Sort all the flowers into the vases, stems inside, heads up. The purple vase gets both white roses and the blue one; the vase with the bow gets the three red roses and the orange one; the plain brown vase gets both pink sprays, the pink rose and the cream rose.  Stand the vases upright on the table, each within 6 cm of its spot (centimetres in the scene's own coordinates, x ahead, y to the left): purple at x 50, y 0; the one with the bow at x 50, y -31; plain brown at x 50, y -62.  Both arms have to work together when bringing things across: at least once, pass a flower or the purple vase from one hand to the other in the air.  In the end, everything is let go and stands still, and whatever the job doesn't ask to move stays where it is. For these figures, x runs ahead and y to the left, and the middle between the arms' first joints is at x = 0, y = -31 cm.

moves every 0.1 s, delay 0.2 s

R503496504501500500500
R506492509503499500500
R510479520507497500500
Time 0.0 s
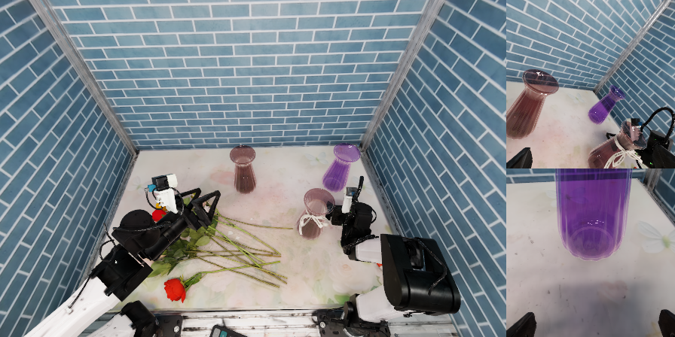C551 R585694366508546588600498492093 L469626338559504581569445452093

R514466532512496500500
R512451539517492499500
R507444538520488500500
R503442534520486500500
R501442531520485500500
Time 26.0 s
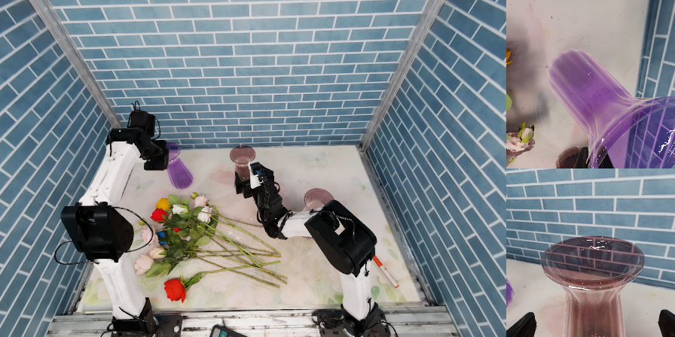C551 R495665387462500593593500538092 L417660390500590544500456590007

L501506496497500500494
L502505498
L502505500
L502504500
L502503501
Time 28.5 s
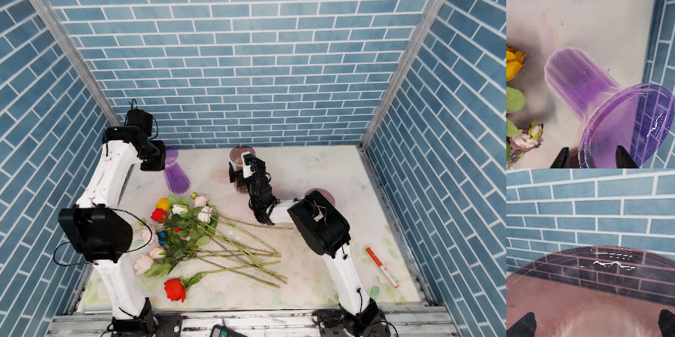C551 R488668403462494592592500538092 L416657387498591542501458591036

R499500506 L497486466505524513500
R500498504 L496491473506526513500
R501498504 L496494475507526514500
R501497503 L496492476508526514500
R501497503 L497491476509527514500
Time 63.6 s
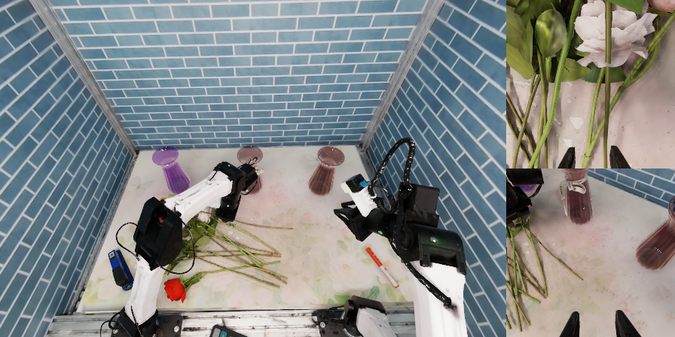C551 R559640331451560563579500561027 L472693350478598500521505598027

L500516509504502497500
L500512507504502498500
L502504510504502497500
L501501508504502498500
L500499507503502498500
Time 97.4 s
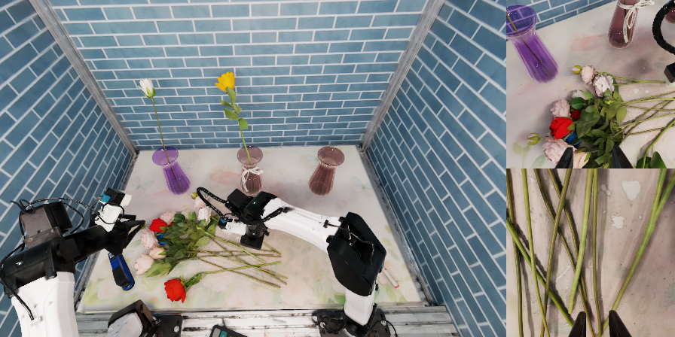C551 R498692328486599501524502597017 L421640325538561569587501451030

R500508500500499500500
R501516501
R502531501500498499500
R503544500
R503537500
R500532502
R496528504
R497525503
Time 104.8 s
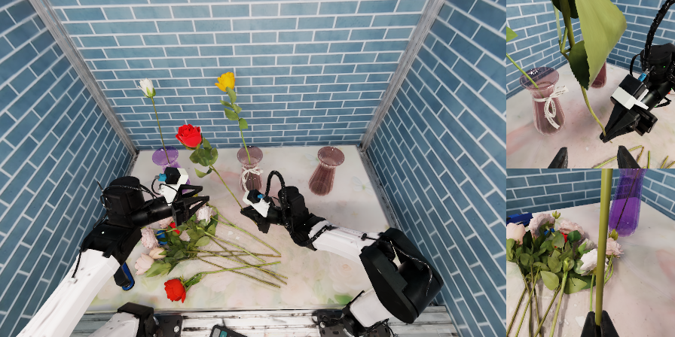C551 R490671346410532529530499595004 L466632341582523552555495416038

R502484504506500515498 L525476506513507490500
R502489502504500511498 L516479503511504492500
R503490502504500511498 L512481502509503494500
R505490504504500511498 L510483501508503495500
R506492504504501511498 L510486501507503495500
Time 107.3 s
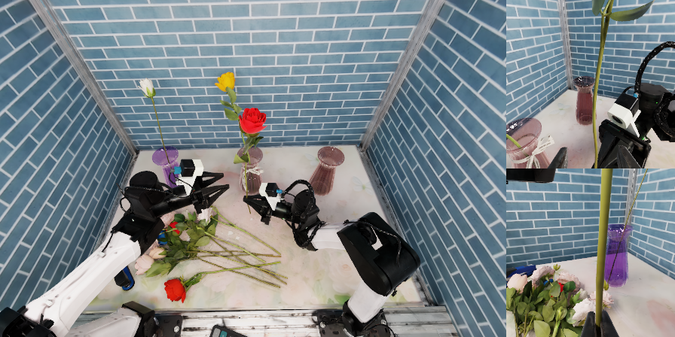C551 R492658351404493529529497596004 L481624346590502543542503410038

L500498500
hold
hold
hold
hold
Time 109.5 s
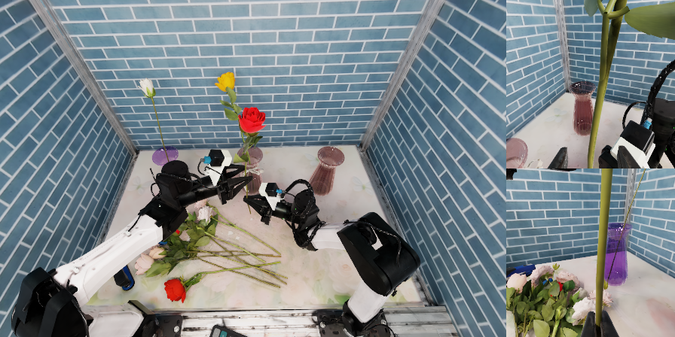C551 R492658351405494529529498596003 L496623353590504543542502409038

L503499503
L503499502
L503500502
L502500501
hold
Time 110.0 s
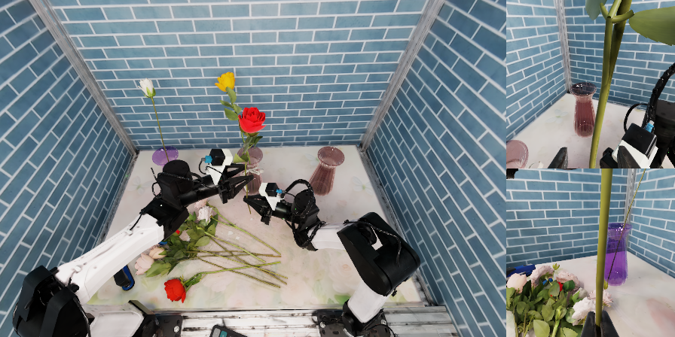C551 R492658351405494529529498596003 L497623353590503543543503410038

L500499500501500499462
L500500500501500499462
L500501500500500500484
hold
hold
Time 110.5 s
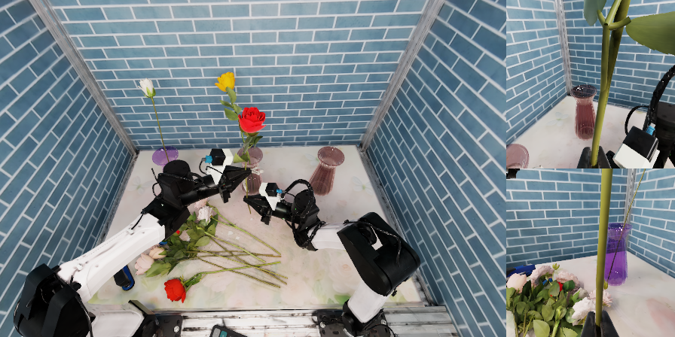C551 R492658351405494529529498596004 L497622353590502543543504410003

hold
R499500500501500500533
R499500500501500500533
R499500500500500500522
R499499500 L500502500
R500500500 L500502500
L500502500
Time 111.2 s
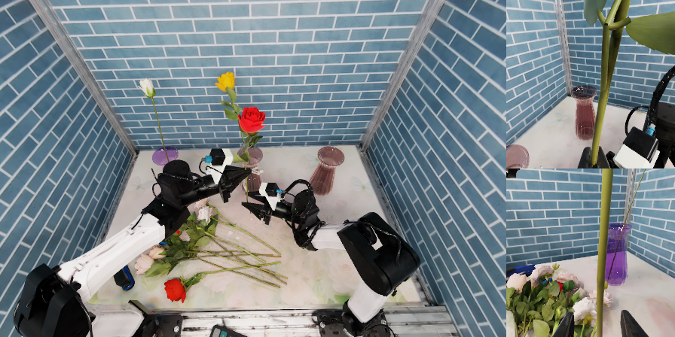C551 R492658351405494529530498596035 L497622353590502543543504410003

L500502500
L500502500
L500502500
L500502500
L500502500
L500502500
L500502500
L500502500
L500502500
L500502500
L500502500
L500502500
L500502500
R514501495
R528502490
R530502487
R533500483
R533500479502496500500
R528503480500495500500
R520500484499497499500 L500491503500497500498
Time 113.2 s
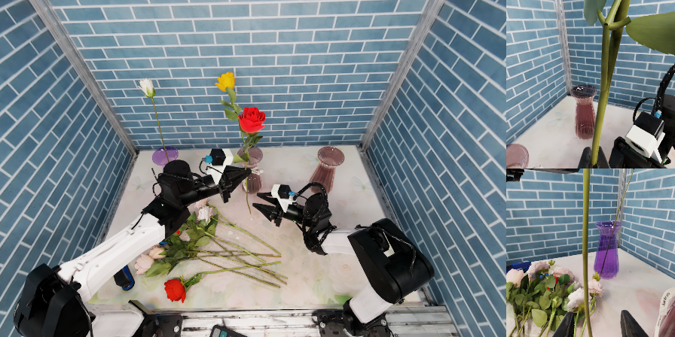C551 R503659350406494533533497594035 L497623353590502543543504410003

R511499487497497498500 L499480507499494500498
R514498488494500495500 L499465511499490499498
R519502490491503492500 L498449515501488498498
R522506492488505491500 L497445517501486497498
R525512491485507488500 L495450520500485498498
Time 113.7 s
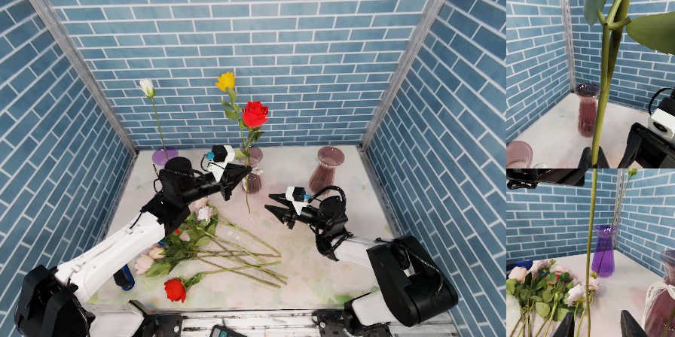C551 R512654347406494535535494593035 L498619355588504547547503412003

R529517491481508487500 L495456523498484499498
R525518493482508488500 L495467520498486499498
R526514494482508488493 L495467523499486499498
R526513494482509488493 L494467525500486499498
R527511494483509489500 L495465526501487498498
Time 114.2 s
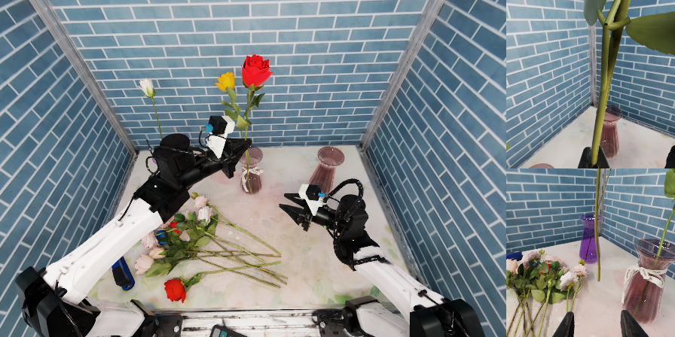C551 R523649344411506545545496589033 L497601362579501561561503421003

R528509490483509489500 L494463527502487498498
R529509488482510488500 L493463529503487498498
R526510488483509490500 L494467526503489498498
R529507485483509489500 L494471528504489498498
R533506482482510488500 L493474531504489498498
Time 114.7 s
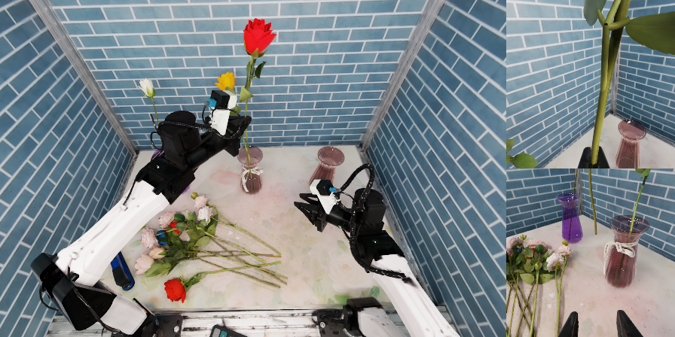C551 R534646342421523557558500581029 L497591373570500572572504430003

R525507485484507491500 L493478524504491498498
R525505481485508490500 L493482523503492499498
R528507478483509490500 L492485522503493499498
R524506481485507492500 L492482518504494499498
R526501480486508491500 L492489520503494499498
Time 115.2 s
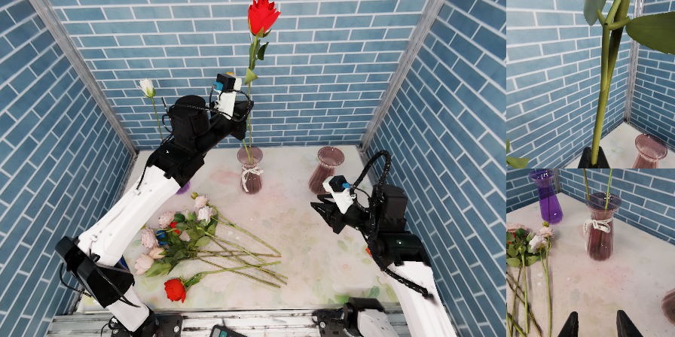C551 R546643339434540564570500572029 L499587383563499578578504437003

R526503478484507491500 L493494522503494500498
R524502480485507492500 L494499524503494500498
R518503483487505494500 L494506525502495500498
R507511486489501498500 L494512522501495500498
R501513490490499500500 L495513520501496500498
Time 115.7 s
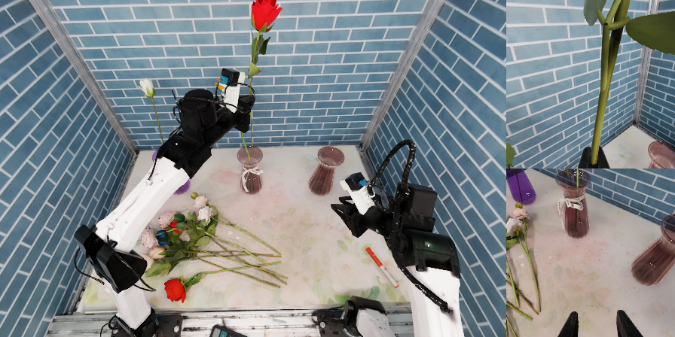C551 R558638334449552569579496561029 L499588390559499581581504441003

R499510494493499501500 L495517519501496499498
R497507497494498502500 L496525520500496499498
R497505498495498502500 L496524518500496499498
R497504498496498503500 L496525518500496499498
R497503499497499502500 L495524517500496498498
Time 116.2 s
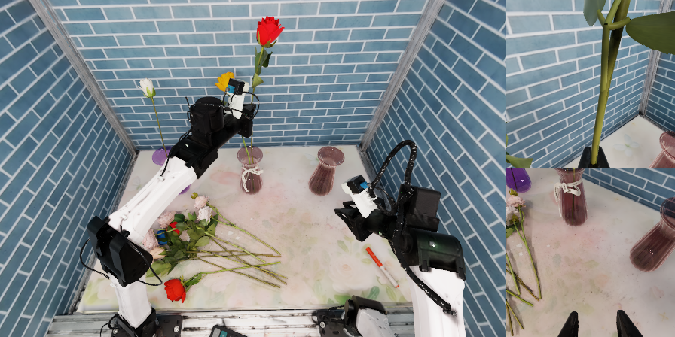C551 R560640331453559566580496560029 L500602397556507582582504444003

R497500498 L495519515501497497498
R497499499 L494522516500497497498
R498498500 L494525517500496497498
R498498500 L493521515500496497498
R498499500 L493524515500497497498
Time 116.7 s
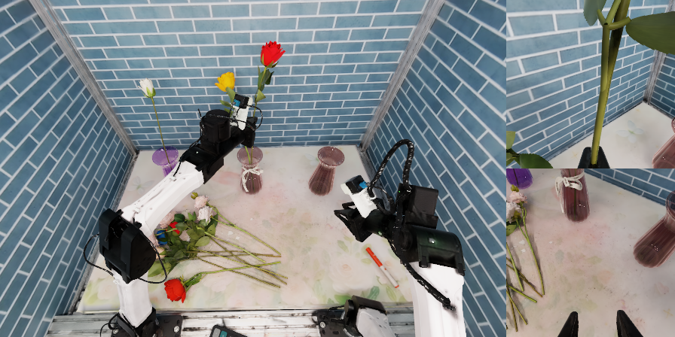C551 R560641331453561564580499560029 L501615401554513583583503445003

L492526514499497497498
L491522513500497497498
L492521512500497497498
L492517511501497497498
L492513510501497496498
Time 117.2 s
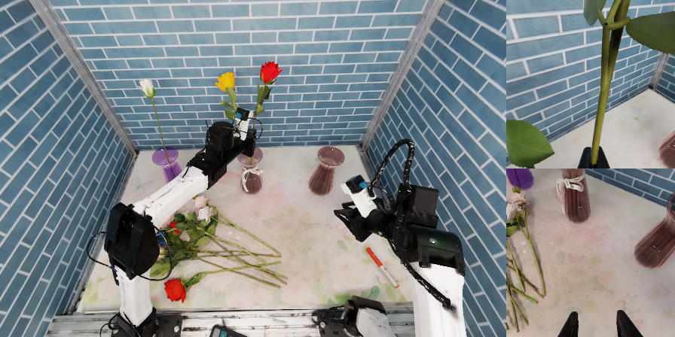C551 R560641331452560564580499560029 L500632404552520583585500447003

L492509510502497496498
L492506510502497496498
L492503509502498497498
L492500508503498497498
L493500508503498497498
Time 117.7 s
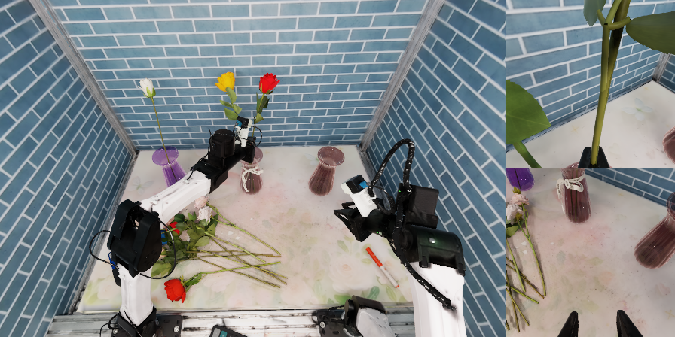C551 R560641331452560564580500560029 L499642405551523583585498448003

L493500507502498497498
L494501507502498497498
L493501507502498497498
L493499507502498497498
L494497507503498497498
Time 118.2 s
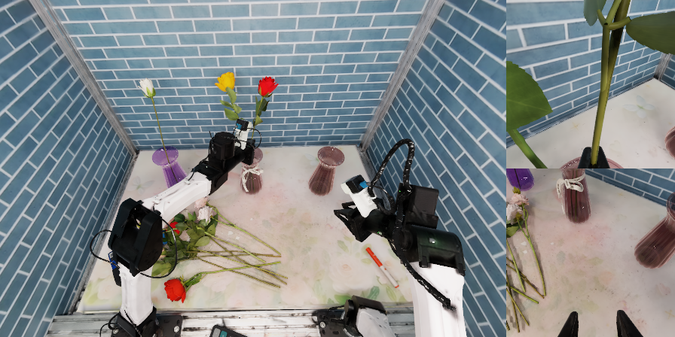C551 R560641331452560564580500560029 L498645406551524583586497449003

L494494507503498497498
L494493507503499497498
L494493507503499497498
L494493507503499498498
L496494505503499498498
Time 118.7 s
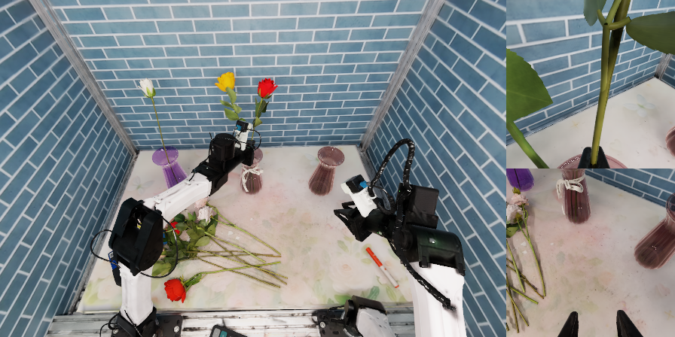C551 R560641331452560564580499560029 L498646406550524583586497449003

L499495503
L501496501
L501498500
hold
hold
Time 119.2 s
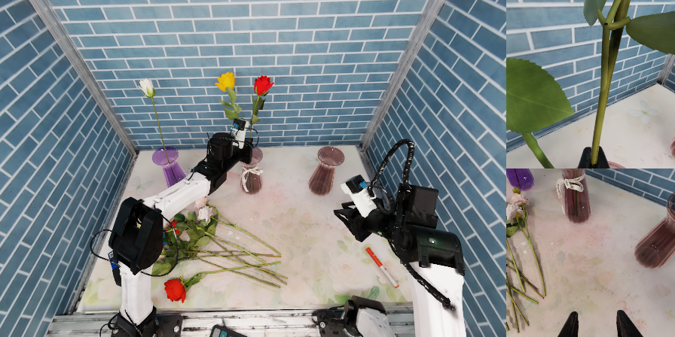C551 R560641331452560564580500560029 L497644408550521584587496450003

hold
L500500500499500500530
L500500500499500500530
L500500500500500500520
hold
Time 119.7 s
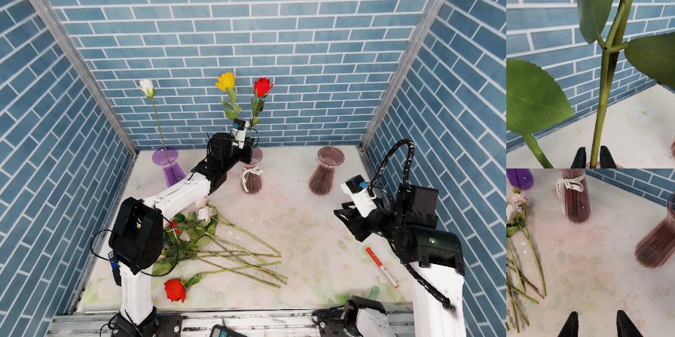C551 R560641331452560564580500560029 L497644408550520584587496450021

hold
hold
hold
hold
L496499493
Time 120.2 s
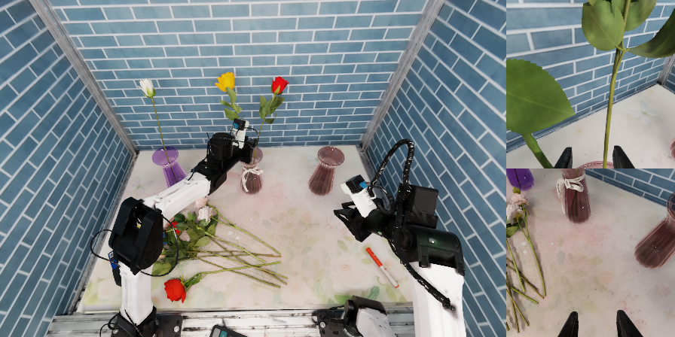C551 R560641331452560564580500560029 L497644408550520584587496450031

L492498487
L485498474499499500500
L478486463499499499500
L479468464503499497500
L481469466499495495500
L482480468494492494500
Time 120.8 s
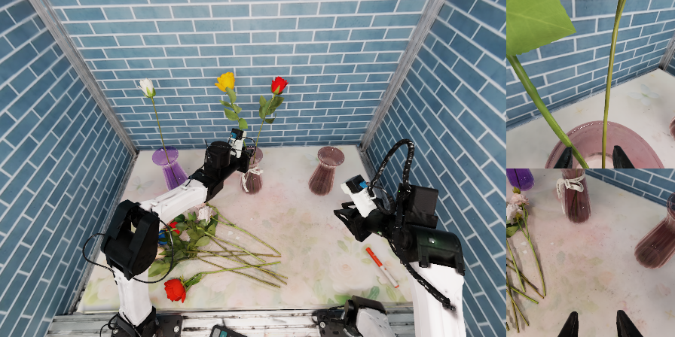C551 R560641331452560564580500560029 L493651401549527583587496451031

L482498469487487494500
L483508470482485494500
L486513470480484494500
L485516469478482494500
L482519468478481495500
